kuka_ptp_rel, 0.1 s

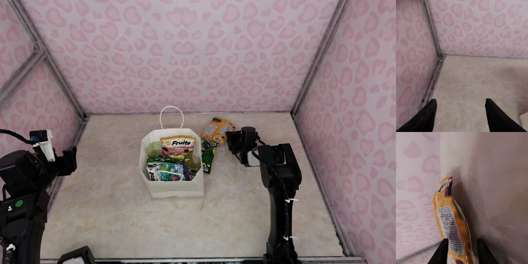R joints 5 130 71 32 -17 81, 568 -208 27, 82 36 -45, -42 -17 -89, 35. L joints 21 47 50 -24 15 6, 299 372 302, 93 8 -35, 9 -100 0, 64. Camera -116 -66 880, 64 1 -77, -1 -100 -1

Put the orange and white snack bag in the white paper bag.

R: PTP_REL {A1 0.01, A2 0.09, A3 0.19, A4 -0.11, A5 -0.01, A6 0.00}
R: GRIP(35.5)
L: GRIP(63.9)
